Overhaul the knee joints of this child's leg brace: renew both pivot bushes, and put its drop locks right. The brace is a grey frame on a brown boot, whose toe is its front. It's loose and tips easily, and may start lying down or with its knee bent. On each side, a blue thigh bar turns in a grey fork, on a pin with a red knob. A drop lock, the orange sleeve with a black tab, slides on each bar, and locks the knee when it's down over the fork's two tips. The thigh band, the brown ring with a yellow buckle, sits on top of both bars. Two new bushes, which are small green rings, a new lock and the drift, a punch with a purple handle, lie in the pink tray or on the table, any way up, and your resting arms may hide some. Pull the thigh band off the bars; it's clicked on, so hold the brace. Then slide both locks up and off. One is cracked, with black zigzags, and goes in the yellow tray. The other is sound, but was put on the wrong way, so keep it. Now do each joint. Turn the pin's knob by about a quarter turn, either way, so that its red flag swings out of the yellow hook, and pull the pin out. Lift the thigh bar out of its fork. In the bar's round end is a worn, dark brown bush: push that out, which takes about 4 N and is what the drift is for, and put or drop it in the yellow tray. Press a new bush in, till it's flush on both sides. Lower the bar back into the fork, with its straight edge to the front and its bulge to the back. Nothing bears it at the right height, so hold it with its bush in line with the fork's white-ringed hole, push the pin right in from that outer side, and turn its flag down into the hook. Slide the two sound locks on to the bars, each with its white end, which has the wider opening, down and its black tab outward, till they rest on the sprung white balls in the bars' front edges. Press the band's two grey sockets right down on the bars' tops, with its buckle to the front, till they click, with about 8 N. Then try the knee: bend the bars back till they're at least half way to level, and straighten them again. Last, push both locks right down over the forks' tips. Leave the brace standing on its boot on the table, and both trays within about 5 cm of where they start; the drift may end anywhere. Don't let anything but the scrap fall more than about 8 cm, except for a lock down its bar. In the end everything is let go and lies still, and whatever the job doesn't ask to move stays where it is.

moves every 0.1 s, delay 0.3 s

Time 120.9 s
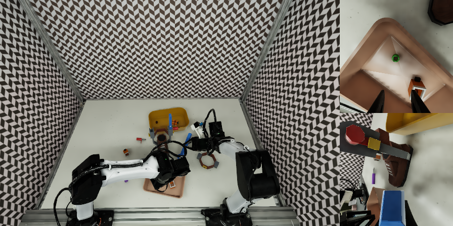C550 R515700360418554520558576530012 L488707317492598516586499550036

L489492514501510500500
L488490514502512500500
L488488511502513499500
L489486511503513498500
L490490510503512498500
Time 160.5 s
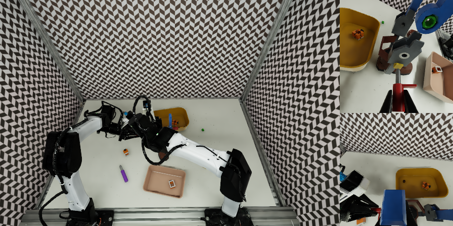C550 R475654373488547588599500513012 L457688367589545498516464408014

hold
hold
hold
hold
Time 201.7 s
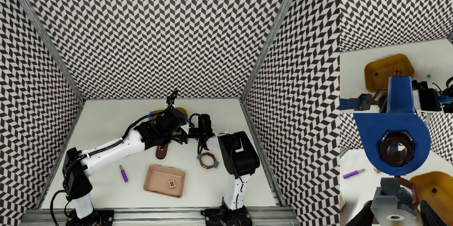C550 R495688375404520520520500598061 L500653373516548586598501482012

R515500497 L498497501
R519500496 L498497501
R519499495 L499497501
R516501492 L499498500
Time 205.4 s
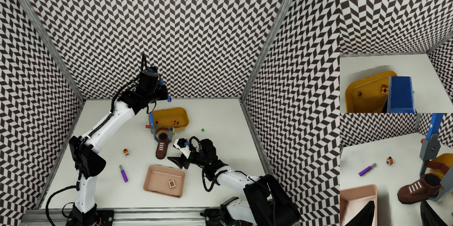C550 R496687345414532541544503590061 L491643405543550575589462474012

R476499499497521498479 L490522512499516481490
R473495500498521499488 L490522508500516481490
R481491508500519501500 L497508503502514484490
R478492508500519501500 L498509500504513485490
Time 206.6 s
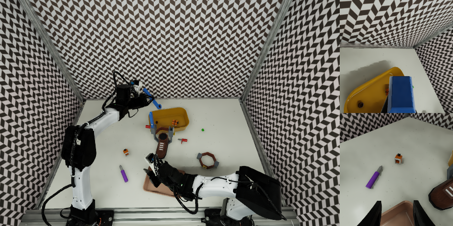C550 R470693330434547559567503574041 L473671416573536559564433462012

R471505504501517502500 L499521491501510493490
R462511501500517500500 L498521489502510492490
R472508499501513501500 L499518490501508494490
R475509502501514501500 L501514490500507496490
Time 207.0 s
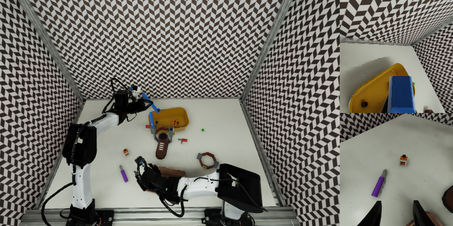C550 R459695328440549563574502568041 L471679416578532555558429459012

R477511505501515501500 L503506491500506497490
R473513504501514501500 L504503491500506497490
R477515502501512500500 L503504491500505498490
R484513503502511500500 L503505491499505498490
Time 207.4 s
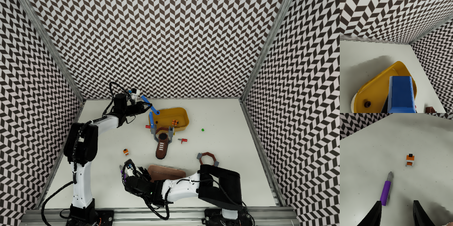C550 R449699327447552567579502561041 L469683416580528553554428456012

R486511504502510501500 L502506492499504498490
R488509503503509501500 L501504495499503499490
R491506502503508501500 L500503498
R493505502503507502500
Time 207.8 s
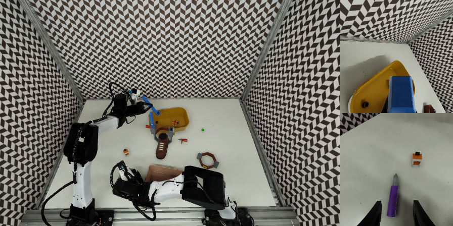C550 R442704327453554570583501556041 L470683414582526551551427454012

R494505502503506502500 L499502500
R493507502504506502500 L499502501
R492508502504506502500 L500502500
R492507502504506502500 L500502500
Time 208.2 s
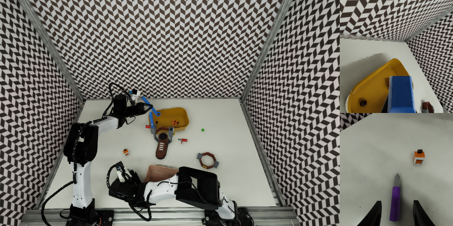C550 R440707327455555571585501553041 L470683413584525549549427453012

R493503502504506503500
R493499501504505503500
R494498501504505503500
R495498501504505503500
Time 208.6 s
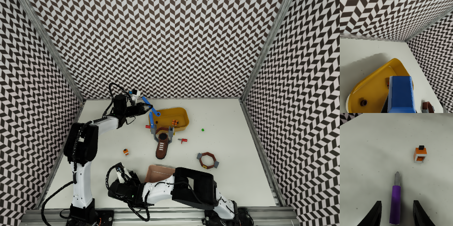C550 R439710327457556571585500552041 L470684413584525549549427453012

R495499501504505502500
R496500501504505502500
R497500501504504502500
R500499502503503502500
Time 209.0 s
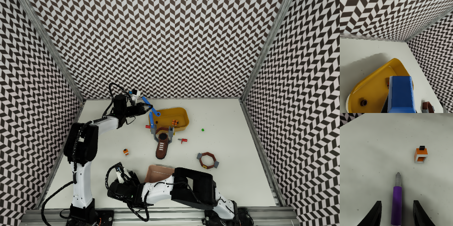C550 R439710327457555571586500551041 L470684413584526548549427453012

R499496503502502502500
R499496503
R498497501
R498498501
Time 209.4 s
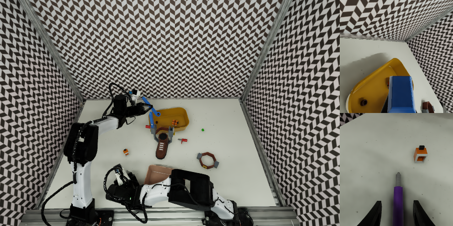C550 R438710327459553574587499549041 L470684413584526548549427453012

hold
hold
hold
hold
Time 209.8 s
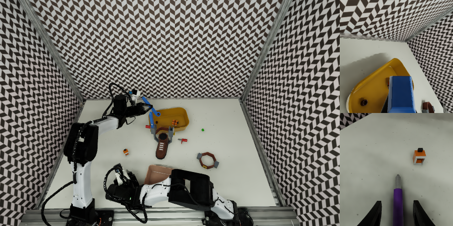C550 R438710327459552575588500548041 L470684413583526549550427454012

R499510505
R499520509
R497526509
R498526510
R497520508
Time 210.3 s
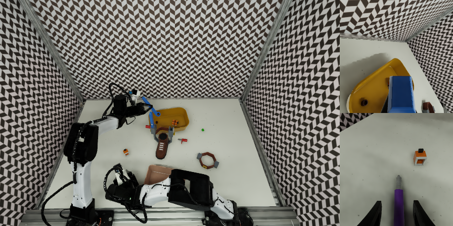C550 R438710328458551575588501548041 L470684414583526549550427453012

R495515506
R495508504
R496504502
R497501501
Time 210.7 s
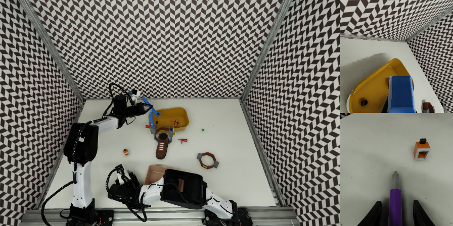C550 R438718330460552576588499547041 L470684414583526549550427453012

R498501501
R499502501
R499502501
R500502501499499499460
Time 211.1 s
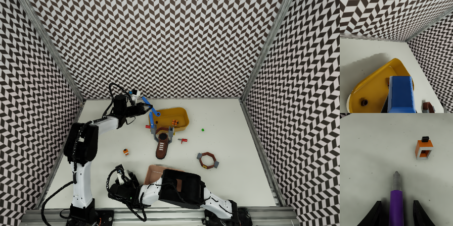C550 R437719331459551576588500547041 L470684414583526549550427453012

R500502501499499499460
R500501500499500499482
R501501500500500499484
R501501500500500499484
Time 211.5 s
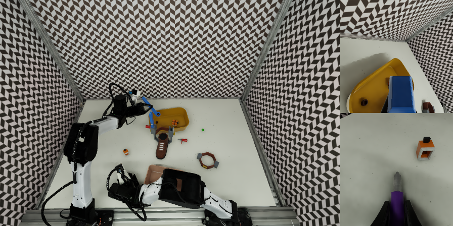C550 R436719331458552575588501548018 L470684414583526549550427454012

R501501500500500499484
R502501500
R502501500
R502489500
R502477500
R505466499499501500490
R509455498
R514452496497502505490
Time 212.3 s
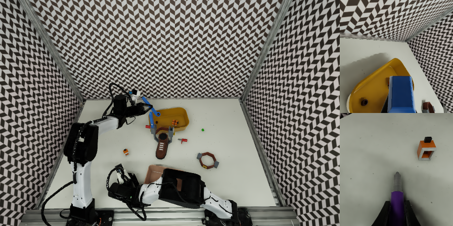C550 R436719331458552574587501549017 L470684414583526549550427454012

R520456494495502507490
R532466491493503507490
R540474490491503506490
R532480492492503505490
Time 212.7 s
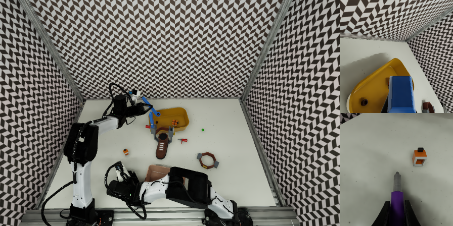C550 R438710331459553574588500548017 L470684414583526549550427454012

R532478494491503507490
R535478495490504508490
R544478494489504508490
R532480496492503507490
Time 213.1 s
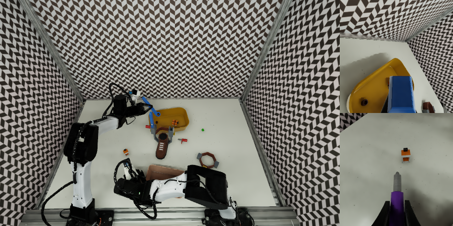C550 R448703328458557571588507546017 L470684414583526549550427454012

R532482497491503508490
R535486498490503507490
R545486498488504507490
R535485498490503507490
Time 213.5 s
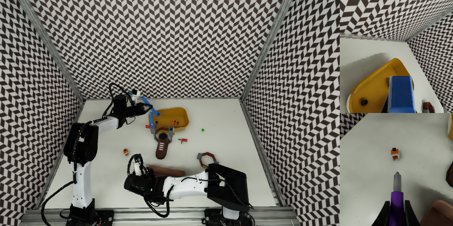C550 R459697328457560568589516542017 L470684414583526549550427454012

R533486499490503507490
R536491500489502507490
R545492502487503507490
R535492500490502506490
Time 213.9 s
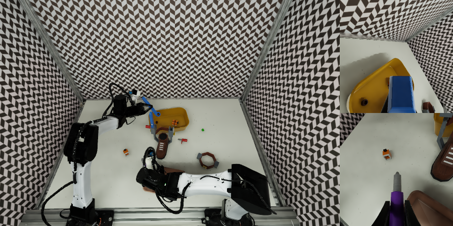C550 R470692329456563564589526537017 L470684414583526549550427454012

R532492501489501507490
R533496502488500506490
R542497506486501506490
R532496502489500506490
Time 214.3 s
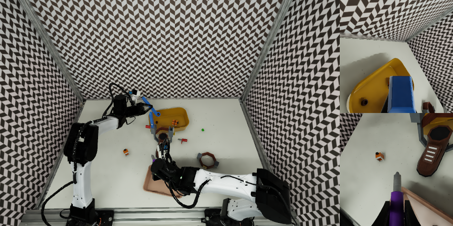C550 R481689332454566560589535530017 L470684414583526549550427454012

R528498502488499506490
R529501504487498506490
R536501509486499507490
R526498504489497506490
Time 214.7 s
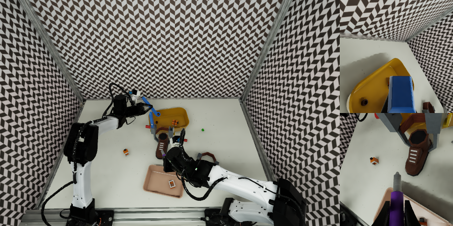C550 R493686337453569555587544521017 L470684414583526549550427454012

R521498503489495507490
R519498507488495509490
R525493516487497511490
R514491511491496509490
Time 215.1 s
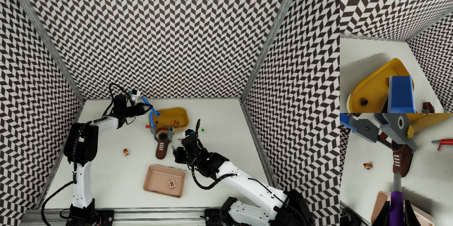C550 R505686343453572551586550509017 L470684414583526549550427454012

R507491511490494510490
R506492514488494511490
R513492522487497512490
R511492527486499513490
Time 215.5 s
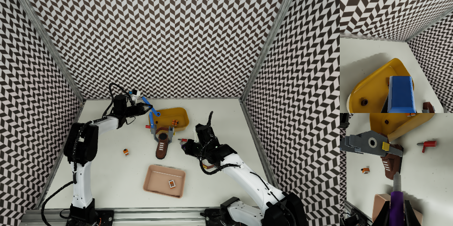C550 R515687350450575543583556498017 L470684414583526549550427454012

R505492526485497514490
R500493523486497514490
R495493524486498515490
R491493525485499515490
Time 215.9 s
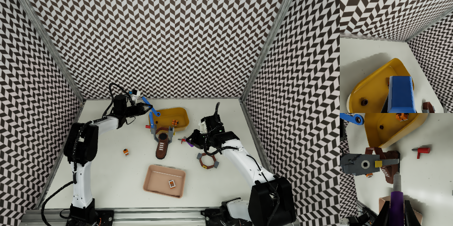C550 R521687360445576534577562487017 L470684414583526549550427454012

R488492524486499514490
R482492524484501514490
R476491522482502515490
R473491522482502515490
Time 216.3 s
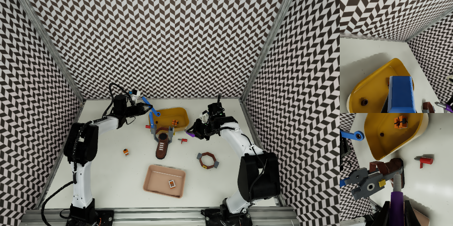C550 R522687372438574525570567476017 L470684414583526549550427454012

R468491520482502515490
R463491516482502514490
R457489516482502514490
R465490507485501512490
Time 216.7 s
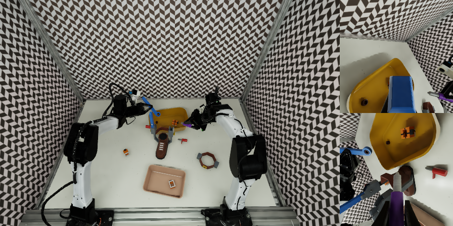C550 R518686383432571520563570466017 L470684414583526549550427454012

R464490505485501511490
R462490505485502511490
R457489509485501511490
R464492503487500509490
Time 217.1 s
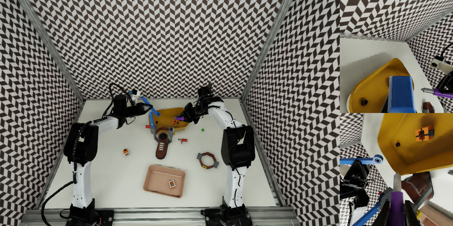C550 R508686392426566513555570454017 L470684414583526549550427454012

R469493500488500508490
R474494498489500507490
R474494499491500507490
R474495497492499507490
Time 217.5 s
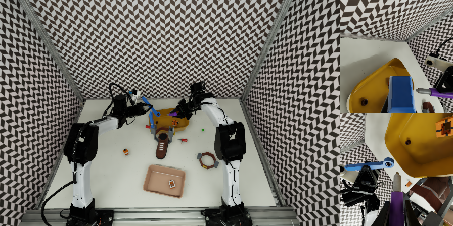C550 R499684397423563510549569447017 L470684414583526549550427454012

R476496495492498506490
R480496497494498506490
R483497497496498505490
R484499495496498505490
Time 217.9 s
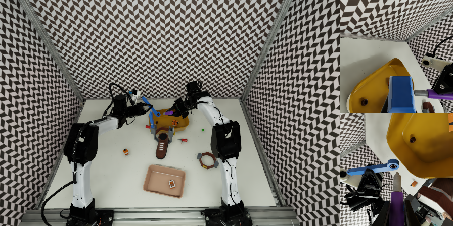C550 R493684399421561508545566440017 L470684414583526549550427454012

R483500496497497504490
R482500498498497505490
R484498497499497505490
R487496496499497504490
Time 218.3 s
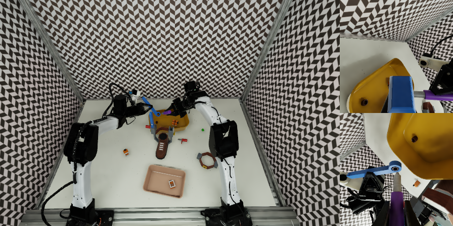C550 R491685400421560507544565438017 L470684414583526549550427454012

R488494495499497504490
R489494495499497504490
R489495494499497504490
R489495493499496504490
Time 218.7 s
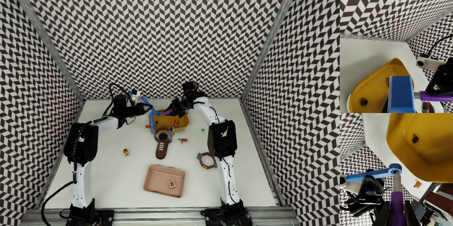C550 R490687401420560507543565437017 L470684414583526549550427454012

R490495494499497504490
R493496496500498503490
R497497499
hold
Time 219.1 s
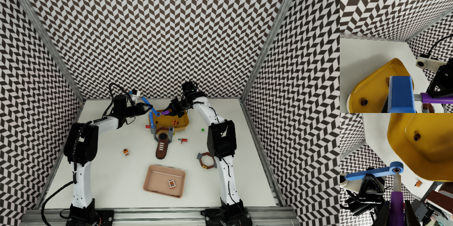C550 R488686400419559505543565437017 L470684414583526549550427454012

hold
hold
hold
R502501500
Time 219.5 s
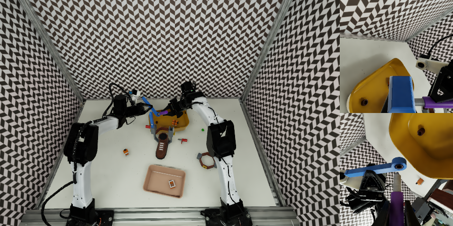C550 R486685400418557504543566438017 L470684414583526549550427454012

R502501499
R502501499
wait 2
R501498500
R500498500
R500498500
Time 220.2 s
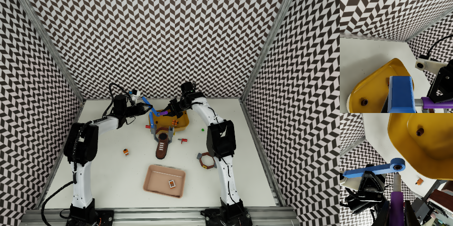C550 R486686400418557504543566438017 L470684414583526549550427454012

R500498500
R501498500
R500498500
R500498500
R500497500
R500497500
R502498503501500499490
R503499505502500498490
R503500505
R502501503
R502504502
R502505502
R502505502
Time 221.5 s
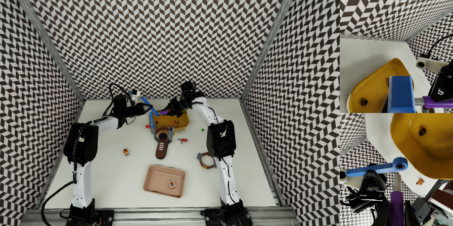C550 R486685400418557504543567439017 L470684414583526549550427454012

R502505502
R502506502
R502508501
R501509501
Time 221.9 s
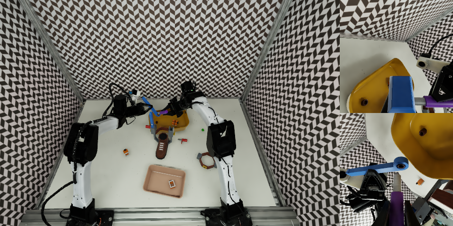C550 R486684400418557505543567439017 L470684414583526549550427454012

R501508501
R501505501
hold
hold
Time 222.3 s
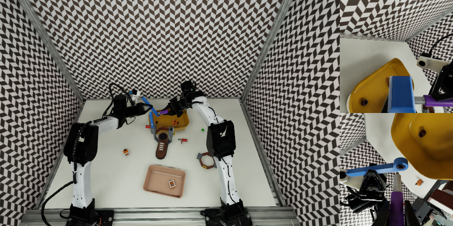C550 R487685400419558505544566439017 L470684414583526549550427454012

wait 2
R500500501
R499501502
R499502503
R499503504
R499503503
R499503502
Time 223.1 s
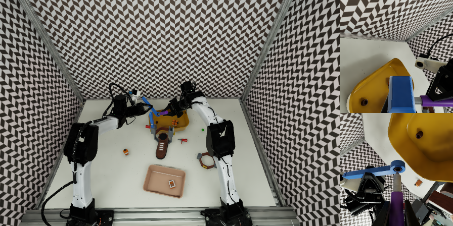C550 R487686400419559504544565439017 L470684414583526549550427454012

R500502501
hold
hold
hold
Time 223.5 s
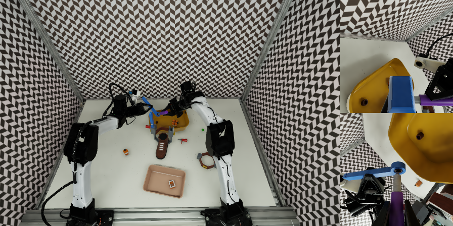C550 R487686401419559504544566439017 L470684414583526549550427454012

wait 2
R497502501
R496503500499500501490
R495504500
R495504500
R494505501 L501500500
R493505501 L502499499
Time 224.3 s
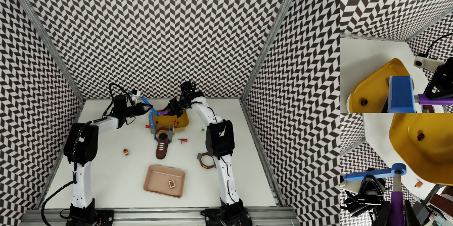C550 R486687402419558505544566439017 L470684414583526549550427454012

R492504502 L502499499
R492505503 L502498499
R492505503 L501498499
R492506504 L502497498
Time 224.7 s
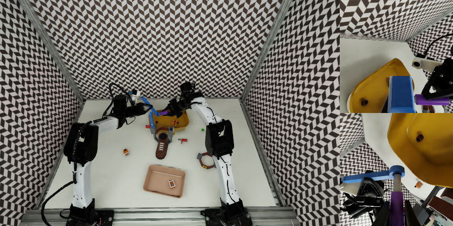C550 R486688402419558504544566439017 L470684414583526549550427454012

R493505503 L503497497
R493505502 L503496496
R494504501 L504496496
R494503501 L504495496
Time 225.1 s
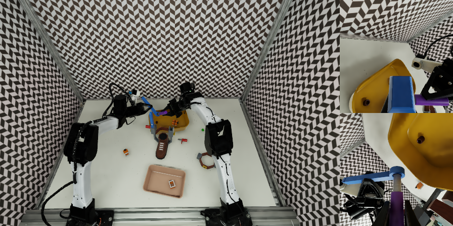C550 R485689403418557504543566438017 L469685414582527551552427455012

R494503501 L504495496
R494503501 L504495496
R495503501 L504495496
R495502501 L504495496
R497501501 L503495497
R499497500 L501496500
